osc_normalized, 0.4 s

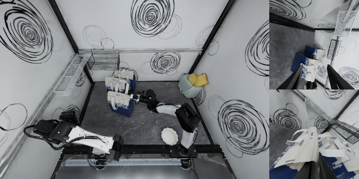R 360 104 244, 30 95 -5, 80 -23 55, 16. L 162 430 331, 84 18 -51, 49 11 86, 61. Camera -121 60 900, 64 0 -77, -1 -100 0

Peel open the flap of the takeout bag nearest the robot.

[-0.184, 0.242, 0.113, -0.109, -0.317, 0.057, 0.80, 0.000, 0.000, 0.000, 0.000, 0.000, 0.000, -0.31]
